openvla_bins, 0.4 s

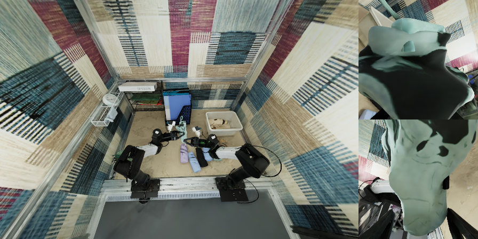R 42 152 748, -99 -13 4, 1 24 97, 78. L 28 105 760, 98 -19 6, 1 -22 -98, 46. Camera 889, -1 -63 -78

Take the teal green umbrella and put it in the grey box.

126 128 128 128 127 128 224 128 128 128 128 128 128 94
